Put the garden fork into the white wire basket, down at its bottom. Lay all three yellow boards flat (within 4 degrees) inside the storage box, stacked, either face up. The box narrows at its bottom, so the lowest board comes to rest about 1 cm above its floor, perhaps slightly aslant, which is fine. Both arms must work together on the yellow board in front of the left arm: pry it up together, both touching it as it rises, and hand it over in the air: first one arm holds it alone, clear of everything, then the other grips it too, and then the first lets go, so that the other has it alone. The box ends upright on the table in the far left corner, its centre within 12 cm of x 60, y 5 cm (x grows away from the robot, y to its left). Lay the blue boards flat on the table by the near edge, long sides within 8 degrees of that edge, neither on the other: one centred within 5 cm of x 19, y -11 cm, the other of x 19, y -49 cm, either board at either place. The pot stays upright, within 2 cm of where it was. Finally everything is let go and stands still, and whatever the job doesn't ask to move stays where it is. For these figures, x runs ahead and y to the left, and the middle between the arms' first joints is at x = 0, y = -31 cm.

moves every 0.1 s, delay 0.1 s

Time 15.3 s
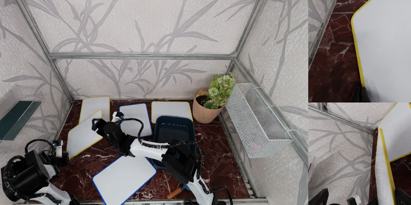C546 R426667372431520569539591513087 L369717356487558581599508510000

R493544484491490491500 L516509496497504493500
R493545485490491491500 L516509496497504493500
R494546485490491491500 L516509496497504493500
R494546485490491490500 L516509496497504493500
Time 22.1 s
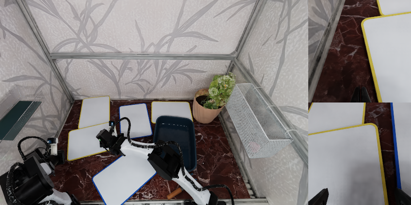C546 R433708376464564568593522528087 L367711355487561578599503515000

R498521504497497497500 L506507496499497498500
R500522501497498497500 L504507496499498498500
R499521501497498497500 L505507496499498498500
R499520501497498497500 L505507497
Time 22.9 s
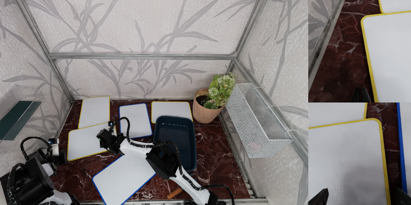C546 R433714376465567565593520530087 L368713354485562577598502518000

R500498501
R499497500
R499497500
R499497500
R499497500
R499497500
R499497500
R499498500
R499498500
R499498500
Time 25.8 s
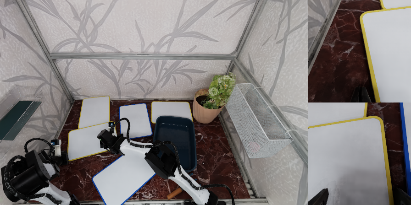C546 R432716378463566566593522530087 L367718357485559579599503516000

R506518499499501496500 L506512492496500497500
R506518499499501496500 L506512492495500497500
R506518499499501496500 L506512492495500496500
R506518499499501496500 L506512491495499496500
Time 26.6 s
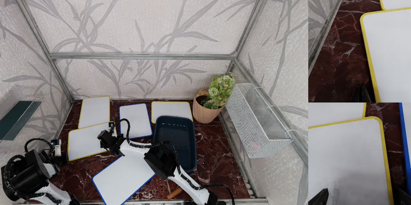C546 R432716379464564568593521530087 L367718357485559580599504516000

R505514496497500497500 L506510493496500497500
R504513496497499497500 L512510495496500497500
R503512495496499498500 L519510497496500496500
R502511494496499498500 L523509498496499496500
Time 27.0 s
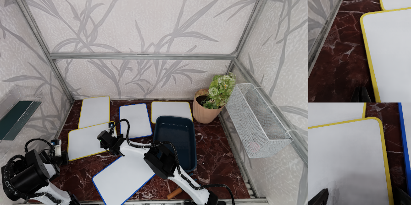C546 R432717378465564568593520529087 L367718357483558580598505517000

R501511494496499498500 L527509499496500495500
R501511494496499498500 L523509498496500495500
R501510494496499499500 L520509497496500495500
R501509494496499499500 L521509498496500494500
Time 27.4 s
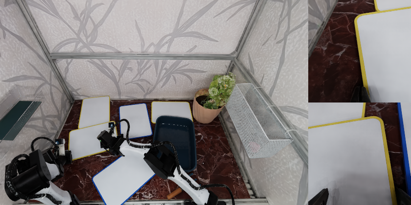C546 R432717379465564569594520529087 L371717358481558579598507518000

R500509494496499499500 L523509498496502493500
R499509494496499500500 L525509499497503493500
R498508494495498501500 L524509498497503493500
R497507493495498501500 L525509498497504492500
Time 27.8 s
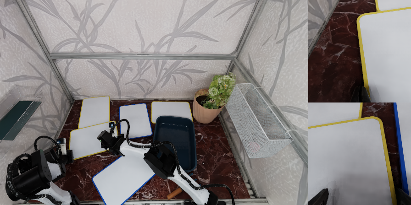C546 R434717379468564570594518528087 L372717359478558578597508521000

R495507492495498502500 L526509498497505492500
R493506492494497503500 L525509498497505492500
R493505491494497503500 L524509498497506492500
R493505491494497503500 L524509498497506491500
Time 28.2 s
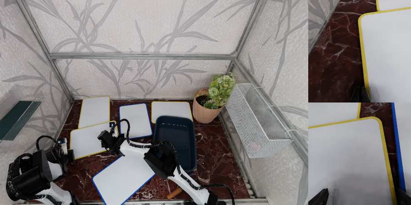C546 R434717380468564570595517527087 L373717359476559577597509523000

R493505491494497503500 L525509498497507491500
R493505491494497503500 L525509498497507491500
R493505491494497503500 L525509498497507491500
R493505491494497503500 L525509498498507491500
R493505491494497503500 L525509498498507491500
R493505491494497503500 L525509498497507491500
R493505491494497503500 L524509498497507491500
R490505491494497504500 L524509498497507491500
R488504490494497504500 L525509498497507491500
R486504489494497505500 L525509498497507491500
R483504489494497505500 L524509498497507491500
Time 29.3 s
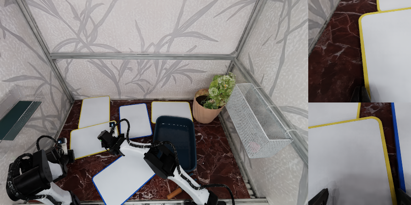C546 R434717380468564570595517527087 L373717359476559577597509523000

R483496488494497507500 L524509498497507491500
R483488488494497509500 L525509498497507491500
R483479487494496511500 L525509498497507491500
R483470487493496513500 L524509498497507491500
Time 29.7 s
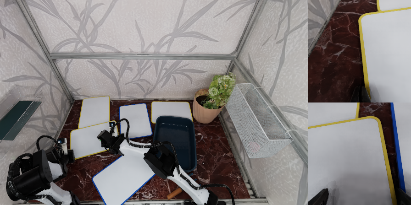C546 R434717380469565570595517526087 L373717359476559577597509523000

R483461487493495515500 L524509498497507491500
R482452486493495516500 L525509498498507491500
R482444486494495517500 L525509498498507491500
R481436487496495517500 L524509498497507491500
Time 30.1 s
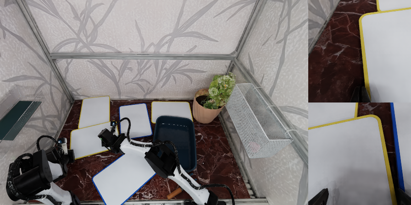C546 R435716380468567566595521524087 L373717359476559577597509523000

R480436489498495517500 L523509498497507491500
R478437492501496517500 L523509497497507491500
R477437495503496517500 L523509497497507491500
R476437497504496517500 L523509497497507491500
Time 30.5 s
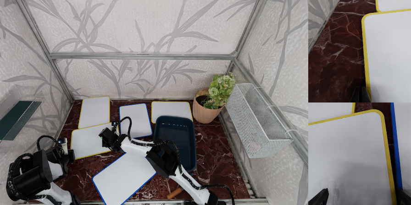C546 R436716377467571562594523523087 L373717359476559578597509523000

R476437497505496517500 L523509497497507491500
R476437497505496517500 L523509497497507491500
R476439497505497516500 L523509497497507491500
R477445498505497515500 L523509497497507491500
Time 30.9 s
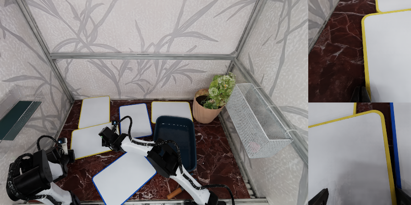C546 R435713377465571562594526523087 L373717359476559578597508523000

R478458497504496513500 L523509497497507491500
R480472496503496510500 L523509498497507491500
R481483496502496508500 L523509498497507491500
R482487495502496507500 L523509498497507491500
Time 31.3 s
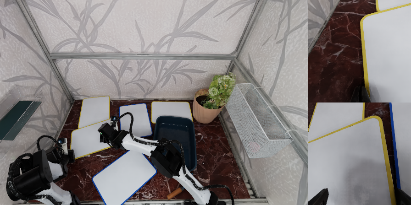C546 R434704378462567564592531524087 L373717359476559577597509523000

R482487495502496507500 L523509498497507491500
R480482495501496509500 L523509498497507491500
R478477494500496511500 L523509498497507491500
R476472493500496514500 L523509497497507491500
R475467493499496515500 L523509498497507491500
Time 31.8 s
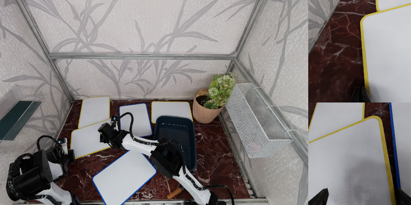C546 R434703378461567564592532523087 L373717359476559577597509523000

R473464492499495517500 L523509498497507491500
R472462491499495517500 L523509498497507491500
R473464490498495520500 L523509498497507491500
R473466490497494523500 L523509498497507491500
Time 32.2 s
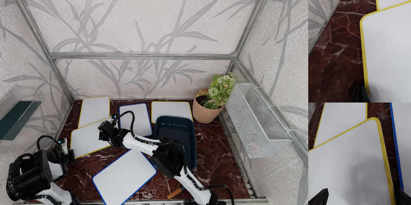C546 R433698379458565564590538521087 L373717359476559577597509523000

R474469489496494525500 L524509498497508491500
R476476488494493525500 L524509498498508491500
R478483487494493524500 L524509498498508491500
R479488487493493523500 L525509498498508491500
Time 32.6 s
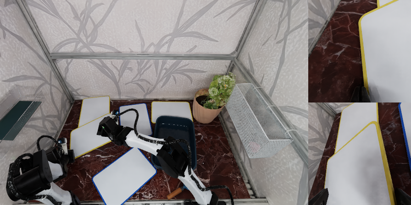C546 R431688379446556563581555521087 L373717359475559577597509524000

R481491486492493522500 L525509498498508491500
R482492486492493522500 L525509498498508491500
R488496490494496515500 L524509498497508491500
R497492500496500514500 L523509498497507491500
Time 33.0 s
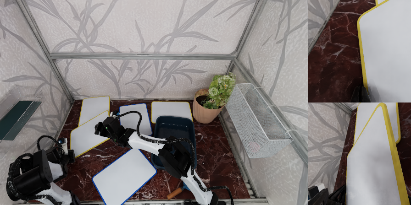C546 R426685374430547553564574520087 L373717359477559578597508523000

R502488506498502515500 L522509498497507491500
R506491508499503512500 L522509497497507492500
R508490511498505513500 L522509497497507492500
R509489515498506514500 L521509497497507492500
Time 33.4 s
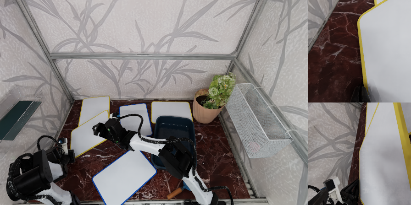C546 R423682371422539548552584517087 L374717359477559578597508523000

R511490516499506511500 L521509497497507492500
R511493517500506507500 L521509497497506492500
R511495518501507503500 L521509497497506492500
R512497518502507501500 L520509497497506492500
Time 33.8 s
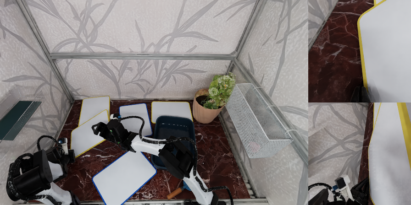C546 R423680370418533547544589514087 L374717359477559578597508522000

R513499518503507500500 L520509497497506492500
R513500518503507499500 L520509497497506492500
R512501517502507498500 L520509497497506492500
R510498514502506499500 L519509497497506492500
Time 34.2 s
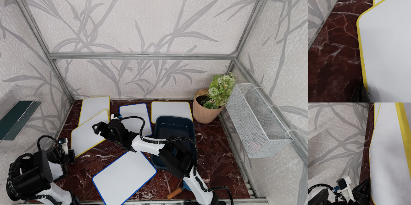C546 R424680372418532548543589514087 L374717359478558578597507522000

R507498510502504499500 L519509497497505493500
R504498506502503499500 L518509497497505493500
R502498503 L518509496497505493500
L516509496497504493500
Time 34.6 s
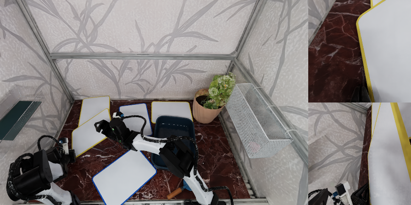C546 R426680375420532551544589513087 L375717359479558578598507521000

L516509496497504493500
L516509496497504493500
L516509496497505493500
L515509496497504494500
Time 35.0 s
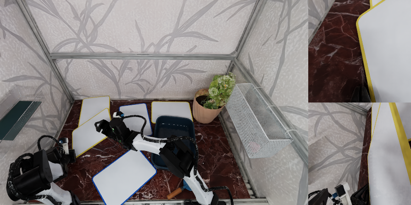C546 R426680375421531552544589514087 L375717359480558579598506520000

L514509495496504494500
L513509495496503495500
L513509495496503495500
R502503499499499504476 L513509495496503495500
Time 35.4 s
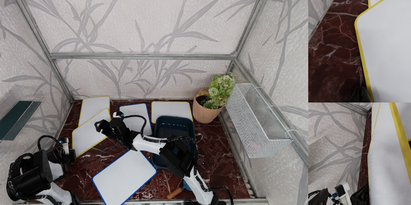C546 R426680375421531552544589514087 L376717359481558579598505520000

R504505500498499507476 L512509495496503495500
R506507501497499511466 L512509495496503495500
R506506503495500513478 L512509495496503495500
R504503503497499510475 L512509495496503495500
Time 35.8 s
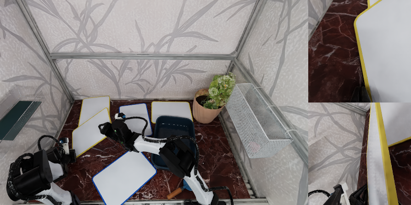C546 R428683375420529552540591512043 L376717360481558579598505519000

R502502502498499506486 L512509495496503495500
R501503500500499501480 L512509495496503495500
R502508500500499497487 L512509495496503495500
R503512500500499494483 L512509495496503495500
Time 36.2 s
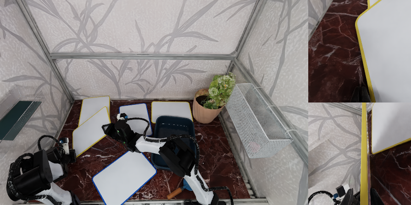C546 R429682376419526553537592512017 L376717360481558579598505519000

R504513500501499492490 L511509495496503495500
R504513500500499493489 L508507494496503495500
R501507499500499497493 L506505493496503495500
R500501499500498500495 L500501491496503495500
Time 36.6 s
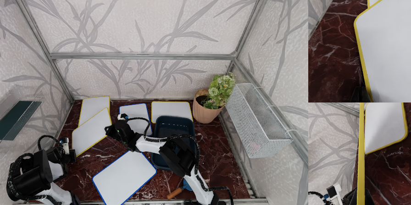C546 R431686377422532553545588513005 L376717359482559579598505519000

R500498499499498502495 L495498491496503495500
R507491501498498506495 L489495491497502497500
R513487503497499509495 L486493492
R516482504497499511495 L484491494
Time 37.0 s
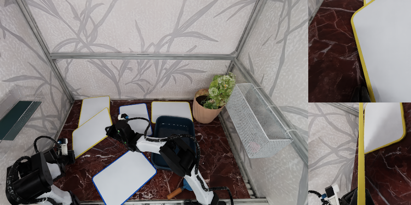C546 R433687377421532552545589513005 L376718357490562578599498515000

R512478504497499513495 L483489497500499503500
R505477502499498513495 L483489499500498504500
R500477499499498512495 L481487500501498505500
R497479498500497510495 L480486500501497506500
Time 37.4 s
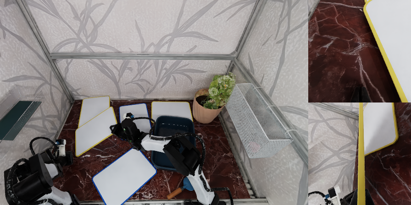C546 R438685379420530553541591510005 L376718355493564577599495513000

R497482498500498509495 L478484500502497506500
R498483499500498508495 L477483501502497507500
R499484500500498508495 L475481502503497507500
R499484500500498508495 L475480503504497508500
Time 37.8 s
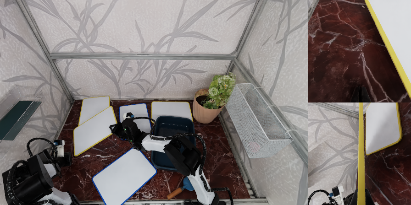C546 R438684378419529552539592510005 L374718354494566575599494513000

R499485500500499508495 L476480505504497508500
R498485500500499507495 L478480506505498509500
R497485500500499507495 L479480508505498510500
R497485500500499507495 L479480508505497510500
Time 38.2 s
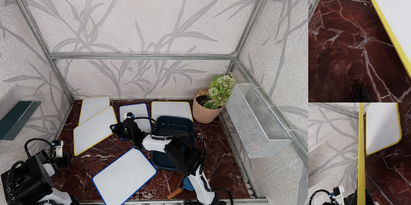C546 R438684379419528552538592509005 L374718353495566575599493513000

R498486500501499506495 L479480508505497510500
R498489500501499505495 L479480508505497510500
R499494500 L480480509506497509500
L484481510506499508500
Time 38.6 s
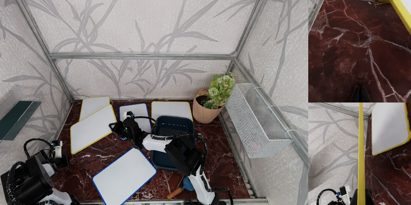C546 R437679379417522551531594511005 L371717352490567573599496517000

R501504500 L489483511506500506500
R501505500 L493486509506501505500
R501505500 L497491506504501503500
R500503500 L499495504503501501500
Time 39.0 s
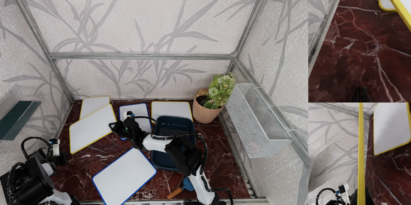C546 R438679379417522551531595510005 L368713354487564576599501517000

R500503500 L501498502
R500503500
R500503500 L502500500
R500503500 L502501500
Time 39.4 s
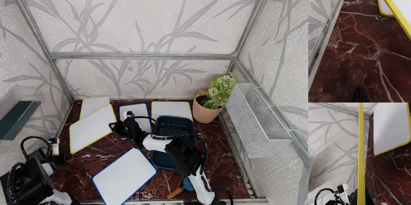C546 R438679379417522551531595510005 L368713355486562577599502517000

R500503500 L502502500
R500503500 L502502500
R500503500 L502502499
R500503500 L501502499
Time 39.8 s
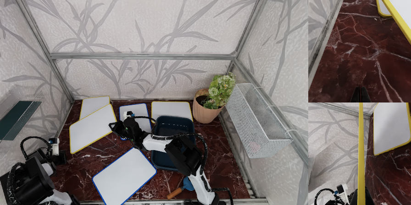C546 R438679379417522551531595510005 L368712355487562577599501516000

R500503500 L501502499
R500503500 L501502499
R500502500 L501502499
R500503500 L501502499
R500503500 L501502499
R510499501497506502495 L510490500500498493514
R520494503495512505495 L519478501502496486510
R520492503495512506495 L519476501502496486507
R523479507496516510495 L525472504503496483508
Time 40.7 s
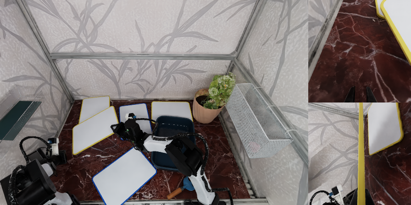C546 R442684378421527554534594503005 L370707355488561579598495519010

R526470509497518514495 L530475504502495478509
R522470508499516513495 L528482503501496480506
R525472509498517514495 L530479504501495479511
R528475510498519515495 L532478505501494478510
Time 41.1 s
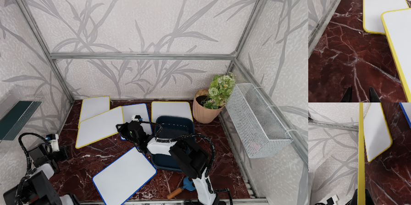C546 R448681380427524564527596495005 L377700356495559580595478521023

R525480508497516513495 L528481504501495481506
R527480509497518514495 L529478506502494480511
R530479510497519515495 L531478507502493478510
R527481508498517513495 L527481506502494482506
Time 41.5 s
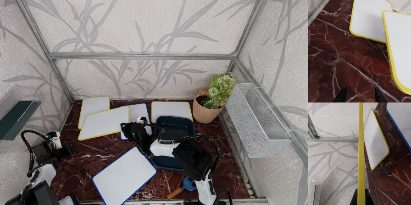C546 R455680381435523573520597487005 L386695358502557582590463523036

R529481509498518514495 L527477507502493481511
R532481510497519515495 L527476508502492480510
R528483509498517513495 L522479507502493483506
R529483510498517513495 L525478508503492482510
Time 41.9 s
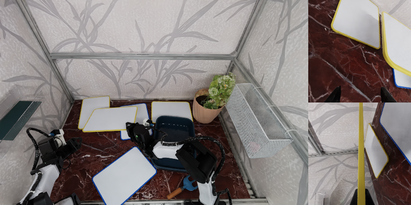C546 R464679382447522582509597480005 L397689361512553584580444524048

R529484509498518513495 L527477509502491481510
R524487507498515511495 L522479509502491484506
R517487506499511509495 L524476510503491483511
R511489505500507506495 L524474511504489481511
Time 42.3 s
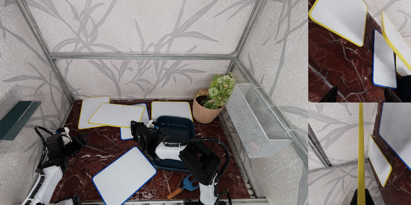C546 R470677384456521587499597477005 L407685362518550585568431526062

R507491503501504505495 L519476511505490485506
R506492502501503504495 L523472513506490483507
R505492502501503503495 L524471515507489481507
R504490502501503504495 L519473513507490484505
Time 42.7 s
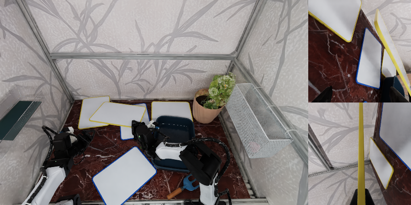C546 R471677384457521588498597476005 L416681364522546586553421529074

R504490502501503503495 L522471514508490483500
R503492502501502503495 L524471515507488481500
R501495502 L520474514507489484500
L522475515507489483500
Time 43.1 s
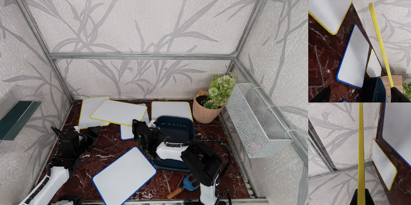C546 R472675385459519589494597477005 L428677367527540588538412528075

L518477515507488483500
L520477515507489483500
L512479512506491487500
L507479512507491489500
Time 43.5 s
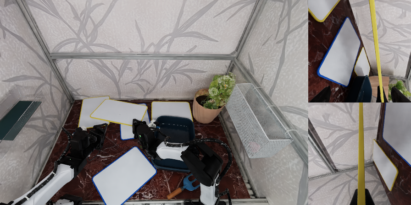C546 R472675385459519589494597477005 L435675369527535590524407529075

L507480511507491490500
L509482510506492491500
L510484508505494492500
L506483508505494492500
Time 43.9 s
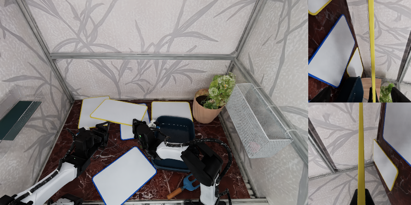C546 R472674385459519589494597477005 L438674371525531592516405528075

L505484508505494493500
L506485507505494493500
L507486507505495494500
L505486506505495494500
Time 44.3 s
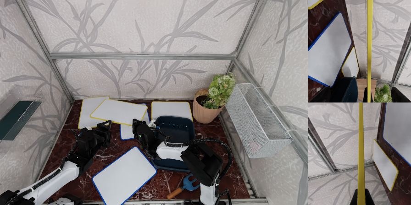C546 R472674385459519589494597477005 L440673371525529592511404527075

L502486506505495496500
L500487505505496497500
R499502500 L499488505504497498500
R499502499 L499489504503497498500
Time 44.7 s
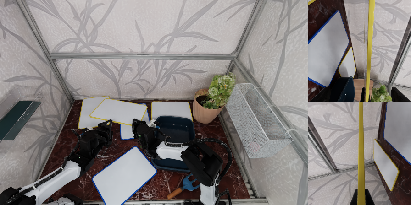C546 R472674385459518589493597477005 L442672372524527593508404526075

R499502499 L499490504503497499500
R499502499 L499491503503498499500
R500503499 L500495502
R500502500
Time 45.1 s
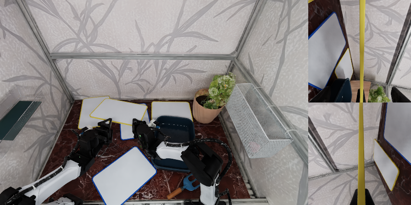C546 R472674385459518589493597477005 L441670373522524594506403523075

R500502500
R500503499
R499503499
R500503499
R500502500
R500503500
R500503500
R500503500
R500503500
R500503500
R500502500
hold
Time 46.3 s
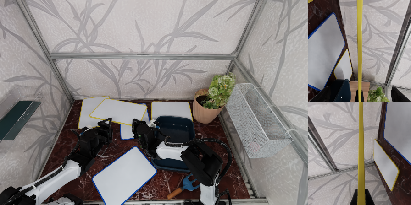C546 R472674385459518589493597477005 L441670373522524595506403523075

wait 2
L502502507
L504504515
L505505521
L504503521
